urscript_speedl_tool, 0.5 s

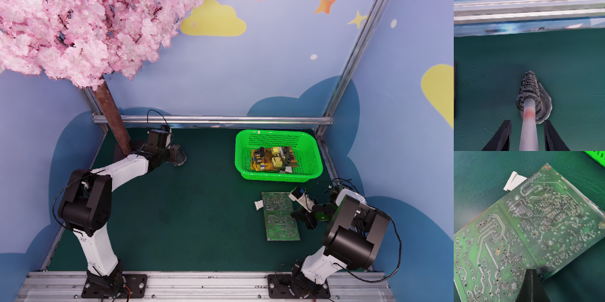R 273 827 358, -61 75 24, 56 21 80, 0. L -241 767 626, 6 67 74, 100 0 -9, 37. Camera 879, 1 77 63, 100 -1 0

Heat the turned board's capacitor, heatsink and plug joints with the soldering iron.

speedl(in_tool([0.001, 0.000, 0.000, -0.01, 0.00, 0.01]), a=5) # right
rq_move(255) # right
speedl(in_tool([0.000, 0.001, 0.001, 0.00, 0.00, 0.00]), a=5) # left
rq_move(156) # left
